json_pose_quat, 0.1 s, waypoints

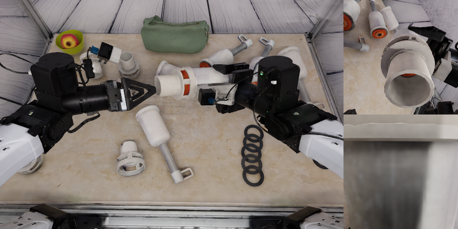R 361 -106 213, 69 56 -45, 57 -5 82, 70. L 297 78 259, 35 -90 -26, -48 -41 78, 85. Camera 5 1 695, 47 2 -88, 1 -100 -1
{"right": {"position": [0.361, -0.106, 0.213], "rotation": [0.124, 0.515, 0.676, 0.512], "gripper": 0.070}, "left": {"position": [0.297, 0.078, 0.259], "rotation": [0.533, 0.787, -0.107, 0.292], "gripper": 0.085}}

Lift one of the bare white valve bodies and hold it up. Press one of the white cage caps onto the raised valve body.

{"right": {"position": [0.319, -0.059, 0.222], "rotation": [0.100, 0.301, 0.723, 0.613], "gripper": 0.054}, "left": {"position": [0.238, 0.082, 0.269], "rotation": [0.543, 0.833, -0.090, 0.060], "gripper": 0.086}}
